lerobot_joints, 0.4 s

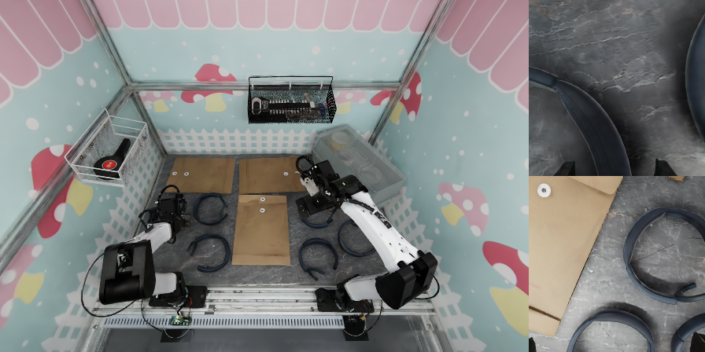R joints 25 79 81 -70 1 0, 273 -174 220, 34 15 -93, 43 -90 1, 93. L joints 9 76 29 -8 -5 9, 295 369 31, 53 19 -83, 9 -98 -17, 48. Camera -151 -6 914, 63 1 -78, 2 -100 1
{"right_j1.pos": 25.5, "right_j2.pos": 79.3, "right_j3.pos": 81.3, "right_j4.pos": -69.7, "right_j5.pos": 0.8, "right_j6.pos": 0.1, "right_grip.pos": 100, "left_j1.pos": 9.1, "left_j2.pos": 76.4, "left_j3.pos": 28.8, "left_j4.pos": -7.9, "left_j5.pos": -5.1, "left_j6.pos": 9.4, "left_grip.pos": 52}

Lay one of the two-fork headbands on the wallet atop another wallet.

{"right_j1.pos": 25.5, "right_j2.pos": 79.3, "right_j3.pos": 81.3, "right_j4.pos": -69.7, "right_j5.pos": 0.8, "right_j6.pos": 0.1, "right_grip.pos": 100, "left_j1.pos": 8.6, "left_j2.pos": 77.0, "left_j3.pos": 27.1, "left_j4.pos": -6.2, "left_j5.pos": -6.3, "left_j6.pos": 8.6, "left_grip.pos": 50}
